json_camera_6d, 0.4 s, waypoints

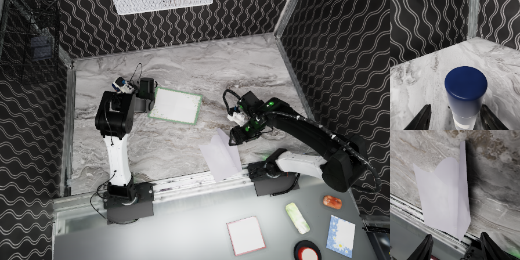R 172 46 848, -34 49 80, 83 -24 50, 61. L -367 -176 993, -90 -26 36, 40 -83 40, 61. Camera 889, 0 -37 -93
{"right": {"position": [0.172, 0.046, 0.848], "rotation": [-0.437, -0.836, 0.332, 0.834, -0.238, 0.498], "gripper": 0.061}, "left": {"position": [-0.367, -0.176, 0.993], "rotation": [-0.192, -0.500, -0.845, 0.396, -0.827, 0.399], "gripper": 0.061}}

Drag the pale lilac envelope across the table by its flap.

{"right": {"position": [0.158, 0.072, 0.892], "rotation": [-0.417, -0.841, 0.344, 0.845, -0.220, 0.487], "gripper": 0.056}, "left": {"position": [-0.363, -0.186, 0.982], "rotation": [-0.204, -0.465, -0.862, 0.397, -0.844, 0.361], "gripper": 0.062}}
